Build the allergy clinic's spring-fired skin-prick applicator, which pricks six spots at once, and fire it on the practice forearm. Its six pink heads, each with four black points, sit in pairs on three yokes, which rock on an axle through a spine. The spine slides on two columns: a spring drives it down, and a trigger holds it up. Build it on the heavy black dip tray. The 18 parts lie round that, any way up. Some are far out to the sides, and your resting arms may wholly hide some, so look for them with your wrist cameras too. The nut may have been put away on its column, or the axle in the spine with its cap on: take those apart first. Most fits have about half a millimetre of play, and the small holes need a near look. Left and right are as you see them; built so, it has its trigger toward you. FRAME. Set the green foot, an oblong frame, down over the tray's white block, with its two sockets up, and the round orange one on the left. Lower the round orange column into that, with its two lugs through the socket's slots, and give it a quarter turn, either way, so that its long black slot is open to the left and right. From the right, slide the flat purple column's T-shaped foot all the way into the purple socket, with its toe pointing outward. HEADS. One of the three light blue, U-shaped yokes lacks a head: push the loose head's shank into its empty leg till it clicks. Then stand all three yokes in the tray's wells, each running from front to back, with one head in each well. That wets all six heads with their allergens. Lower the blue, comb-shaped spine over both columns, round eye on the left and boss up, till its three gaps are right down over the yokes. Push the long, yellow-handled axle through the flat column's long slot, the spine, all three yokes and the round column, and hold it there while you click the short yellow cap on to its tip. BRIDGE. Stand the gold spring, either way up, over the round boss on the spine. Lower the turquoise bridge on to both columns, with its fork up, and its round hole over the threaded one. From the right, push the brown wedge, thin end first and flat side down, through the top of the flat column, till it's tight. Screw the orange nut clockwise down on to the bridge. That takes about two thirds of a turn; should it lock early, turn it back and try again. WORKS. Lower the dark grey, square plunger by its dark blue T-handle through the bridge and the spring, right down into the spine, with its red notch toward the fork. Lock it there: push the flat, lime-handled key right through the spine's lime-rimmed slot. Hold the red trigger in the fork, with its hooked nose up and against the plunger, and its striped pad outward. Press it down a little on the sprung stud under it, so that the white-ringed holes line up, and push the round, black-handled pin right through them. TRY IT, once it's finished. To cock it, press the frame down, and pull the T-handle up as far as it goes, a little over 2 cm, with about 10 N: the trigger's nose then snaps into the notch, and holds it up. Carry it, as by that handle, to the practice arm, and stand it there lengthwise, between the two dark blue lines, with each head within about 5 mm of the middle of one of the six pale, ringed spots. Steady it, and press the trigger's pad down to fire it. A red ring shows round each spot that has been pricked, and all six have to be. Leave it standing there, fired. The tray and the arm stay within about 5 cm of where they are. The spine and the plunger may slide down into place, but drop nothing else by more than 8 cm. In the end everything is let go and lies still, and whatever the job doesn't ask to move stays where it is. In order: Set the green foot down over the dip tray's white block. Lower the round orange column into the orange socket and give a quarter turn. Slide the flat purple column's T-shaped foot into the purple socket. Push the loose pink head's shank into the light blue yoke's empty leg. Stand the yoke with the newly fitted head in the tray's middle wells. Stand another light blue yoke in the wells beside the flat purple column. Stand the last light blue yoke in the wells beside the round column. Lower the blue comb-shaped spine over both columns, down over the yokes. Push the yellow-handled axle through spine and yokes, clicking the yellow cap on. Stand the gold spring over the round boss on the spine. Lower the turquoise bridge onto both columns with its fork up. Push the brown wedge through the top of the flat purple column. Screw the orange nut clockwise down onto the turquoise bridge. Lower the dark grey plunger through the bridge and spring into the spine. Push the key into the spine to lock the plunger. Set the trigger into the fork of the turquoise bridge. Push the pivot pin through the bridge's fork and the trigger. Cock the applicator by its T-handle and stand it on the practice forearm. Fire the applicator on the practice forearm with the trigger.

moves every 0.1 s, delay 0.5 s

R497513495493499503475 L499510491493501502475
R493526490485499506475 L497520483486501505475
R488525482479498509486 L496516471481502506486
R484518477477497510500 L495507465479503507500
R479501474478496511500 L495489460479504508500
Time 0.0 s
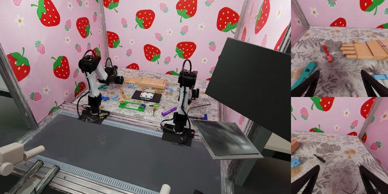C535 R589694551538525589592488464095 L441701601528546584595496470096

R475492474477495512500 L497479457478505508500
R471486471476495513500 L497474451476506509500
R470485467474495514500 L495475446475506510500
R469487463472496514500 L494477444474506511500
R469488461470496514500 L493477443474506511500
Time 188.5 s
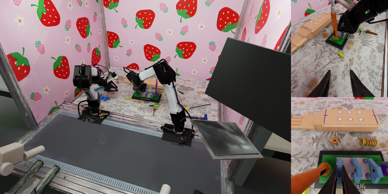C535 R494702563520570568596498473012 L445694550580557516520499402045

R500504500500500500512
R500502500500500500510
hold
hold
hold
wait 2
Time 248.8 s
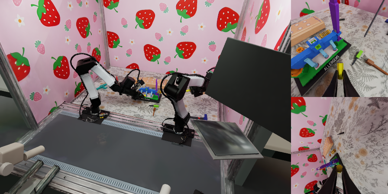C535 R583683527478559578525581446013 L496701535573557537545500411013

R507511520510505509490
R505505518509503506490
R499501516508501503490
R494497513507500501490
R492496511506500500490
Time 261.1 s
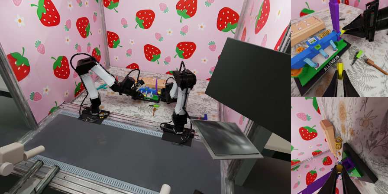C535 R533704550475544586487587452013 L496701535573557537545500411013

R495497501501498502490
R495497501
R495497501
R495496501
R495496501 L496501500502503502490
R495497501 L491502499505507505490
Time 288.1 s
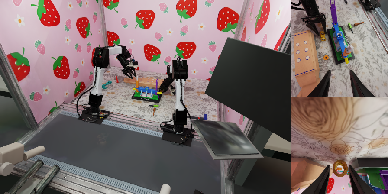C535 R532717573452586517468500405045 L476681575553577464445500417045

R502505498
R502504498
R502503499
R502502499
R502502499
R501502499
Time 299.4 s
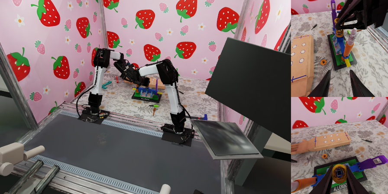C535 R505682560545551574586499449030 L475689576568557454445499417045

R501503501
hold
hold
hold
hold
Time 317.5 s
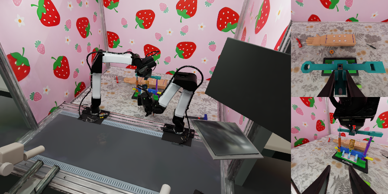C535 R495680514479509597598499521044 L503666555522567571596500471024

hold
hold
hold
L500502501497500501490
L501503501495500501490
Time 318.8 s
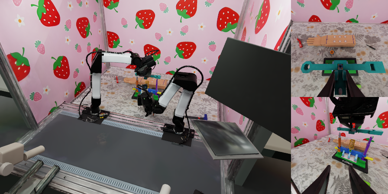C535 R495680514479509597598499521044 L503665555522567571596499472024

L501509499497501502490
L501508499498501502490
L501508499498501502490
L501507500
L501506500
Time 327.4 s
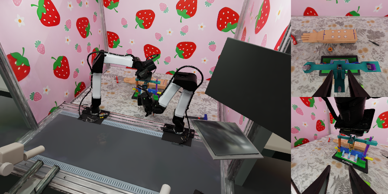C535 R495680514479509597598499521045 L504674555522570568595499470035

R502505501498498496500 L499500499
R505509503496496493500 L499501499
R517509507493494491500
R529509511491493491500
R537510512490491492500
R537513510489489491500
R525517505490488491500
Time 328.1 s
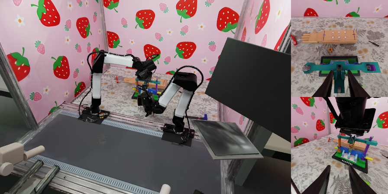C535 R495680515479510597598497521045 L504674555522570568595499470035

R521516504490487492500
R522515505491486494500
R521514505492487495500
R520507503495487498500 L497500497499500502500
R516503502497485499500 L495500494
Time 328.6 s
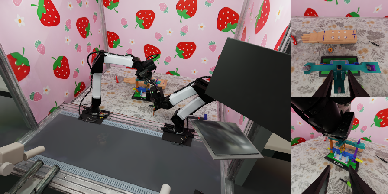C535 R512675522478515596598500522045 L504674555522570568596499470035

R518500503498485500500 L492499493499499503500
R521495503500487501500 L491495490498499503500
R517492501502487500500 L490491486498499503500
R516486500504487501500 L490487484
R505486498505487501500 L492487488
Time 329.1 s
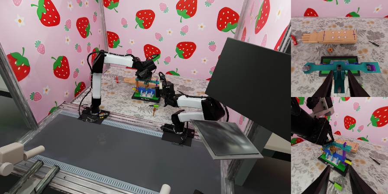C535 R526673527474517595597501526045 L504674555521570568596500470035

R508482498506488500500 L493488485496499500500
R512479500508490499500 L495487481493499499500
R525476502509494498500 L497486475491499498500
R513478501508493498500 L497491478492500499500
R512478500508492498500 L500499472488499500500
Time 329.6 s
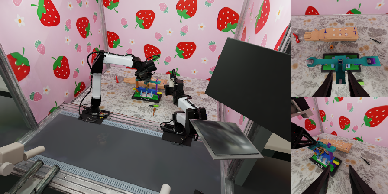C535 R543672531476517596597502524045 L502673551519572567595503470035

R516478499508494497500 L505506466485499500500
R524480500508497497500 L508507463484500500500
R522483499506498497500 L509516460483500501500
R518486499505498497500 L509522459483499503500
R517487499505499497500 L510524460483499503500
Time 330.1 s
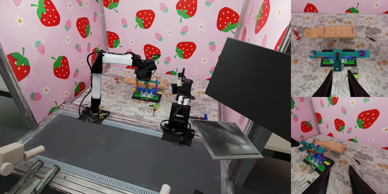C535 R553669531475513596597502525045 L502669545520575563596499471035

R509488499504498497500 L509528460484498503500
R500489500504496497500 L507531462484498503500
R495488500504495497500 L507530464485497503500
R495489500504496498500 L508533465486497504500
R496490500503497498500 L508535466487497504500
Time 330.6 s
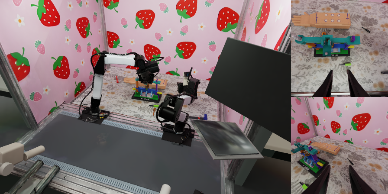C535 R566667531482511598598501518045 L509673531522583551595492471035

R496491500503497498500 L507533469488497504500
R497492500502497498500 L507534470488497504500
R498495500 L506535471489497504500
R499498500 L505532474490497504500
L504529477491498504500
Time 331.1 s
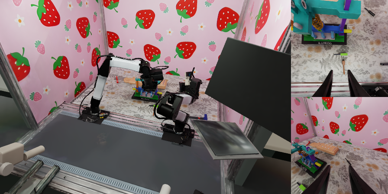C535 R567666531481510598598500519045 L513685519518590539596492474035

L502526480492498504500
R501502500 L501523483493498504500
L500520485494498504500
L499516487494499503500
L498513489495499503500
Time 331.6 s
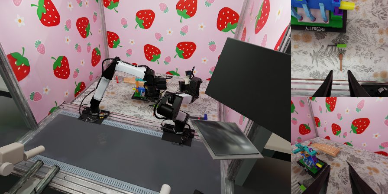C535 R566664531479508597598498522045 L516697511514594531597494477035

L497512490496499503500
L495514490496500505500
L494516490496500506500
L493516490496500506500
L494513491496500505500
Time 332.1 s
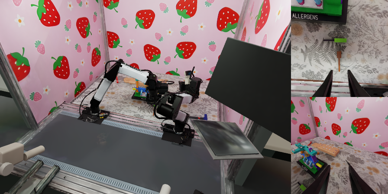C535 R566664531479508597598498522045 L517703508512595528597495478035

L494510492497500504500
L494508493497499504500
L493508494497499504500
L493508494497499504500
L493507494497500504500
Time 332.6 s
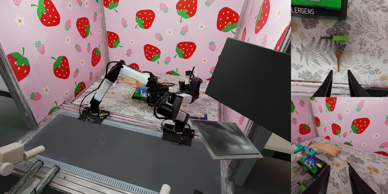C535 R566664531479508597598498522045 L517706506510596527598496478035

L493507494497500504500
L493507495498500504500
L493505497499500504500
L493503499499500503500
L495501500
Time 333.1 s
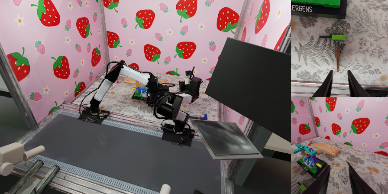C535 R566664531479508597598498522045 L518707506510596527598495479035

L497500501
L499498501
L500498501
L500498501
L501498501
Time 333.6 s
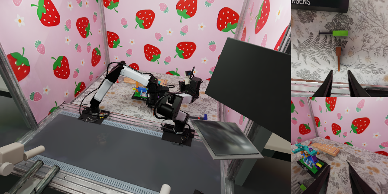C535 R566664531479509597598498522045 L516709504507597524598498479035

L501498501
L501498500
L501498500
L501498500
hold
hold
L501498500
L501498501
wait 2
L504502502500500498500
L507506504500500497500
L507512505
L505516506
L504517507
L504516507500499499500
L505512505
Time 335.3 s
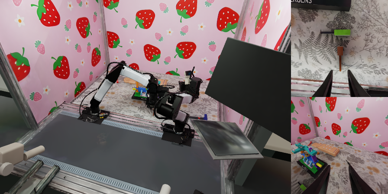C535 R566664531479509597598498522045 L516709504507597524598498479035

L503513505
L501516505501500501500
L499518506
L499518506501500502500
L499516506
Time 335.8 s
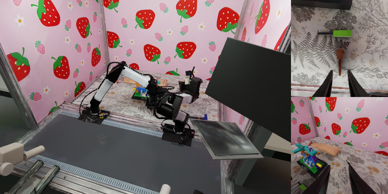C535 R566664531479509597598498522045 L517712505509597524598496479035

L501514505
L501512504
L501511504
L501511504
L501511504
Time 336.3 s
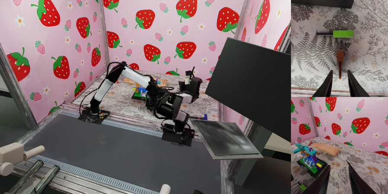C535 R566664531479509597598498522045 L516714506508597524598497479035

L500509504
L500505503
L501501502
hold
hold
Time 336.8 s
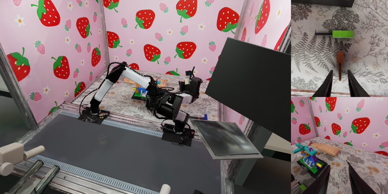C535 R566664531479509597598498522045 L516716506508597524598497479035

L500500501500500500465
L500500500500500501465
L499500500500500501487
hold
hold
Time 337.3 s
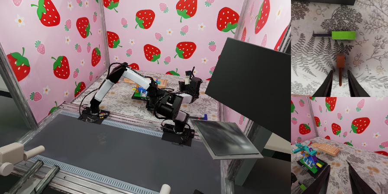C535 R566664531479509597598498522045 L516717507507597525598498479035

hold
hold
hold
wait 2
L496496500500500502496
R500499500 L494493500500500503496
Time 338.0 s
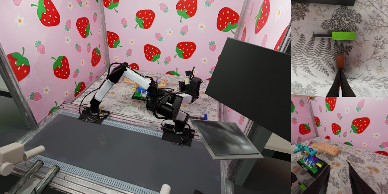C535 R566664531479509597598498522045 L516717507507597525598498479005

L495484501501501502496
L499475501
L503470502502506497496
L506466503504511495496
L501466506506516495496
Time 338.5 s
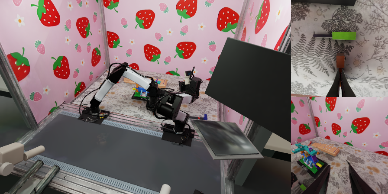C535 R566664531479509597598498522045 L516717507506597525598500479005

L498463507508519494496
R495498500500497502500 L494463508509522494496
R490497499500495505500 L494464509510524494496
R482497498500491509500 L495465511512525495496
R475498497499488512500 L496465511513525495496
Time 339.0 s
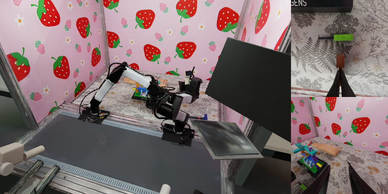C535 R566665531479509597598499522045 L516712508505596527596503472005

R467499496498484515500 L496464511514525495496
R464499494498482516500 L496464510514525495496
R462499494497480517500 L495463510515525495496
R461498493497480517500 L496463511515525496496
R460498493496479517500 L495463511516524496496
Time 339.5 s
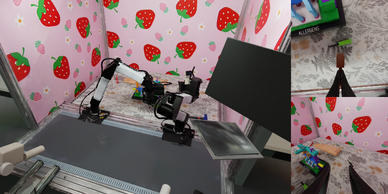C535 R564665531476509597597503524045 L510704512512593534587507450005

R460498492495479516500 L496464511516524497496
R461497492494479516500 L494465511517523497496
R461497492494479515500 L495464510517522498496
R461498492493479514500 L495464510518520498496
R462498492492479514500 L495464510518519498496
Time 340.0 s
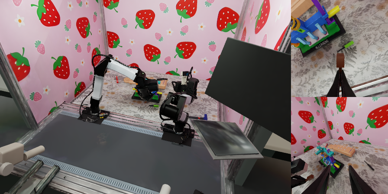C535 R551665530454506589587523543045 L505695517521587544568519429005

R463496491492480513500 L494467510517518498496
R464496491491480512500 L494468509516517498496
R465497490491480511500 L496469508515514498496
R465497491491480510500 L497470507513513497496
R468496492491482509500 L498474505510509496496
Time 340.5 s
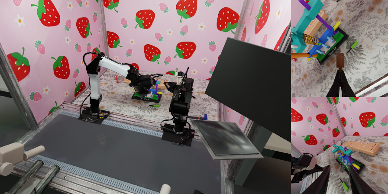C535 R536667528432503573567544560045 L499686521530580553546536419005

R472494493493484508500 L498478503507507495496
R480490495497488506500 L500481502505504493496
R483489497499489505500 L502486500503503493496
R485488498500490504500 L503487499501502492496
R486489498500491503500 L505487498500501492496
